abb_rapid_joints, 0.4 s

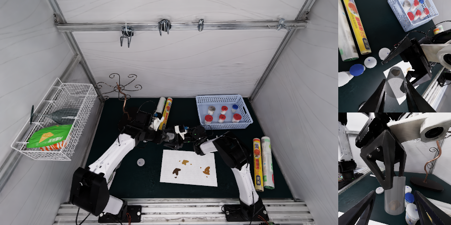R joints 32 131 64 79 -62 7, 342 83 143, -7 99 10, 100 7 6, 77. L joints -22 86 69 -37 24 -3, 336 102 170, 34 -56 -75, -51 -78 36, 38. Camera -83 62 905, 62 0 -78, -1 -100 -1
T_ROB_R: MoveAbsJ [31.6,131.1,64.1,79.2,-61.8,6.9], vmax, fine, tool0;
T_ROB_R: g_MoveTo 76.9;
T_ROB_L: MoveAbsJ [-21.8,86.0,68.7,-37.3,23.5,-2.7], vmax, fine, tool0;
T_ROB_L: g_MoveTo 38.1;

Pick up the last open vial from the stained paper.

T_ROB_R: MoveAbsJ [31.8,131.1,64.2,78.3,-60.9,6.1], vmax, fine, tool0;
T_ROB_R: g_MoveTo 76.2;
T_ROB_L: g_MoveTo 27.0;
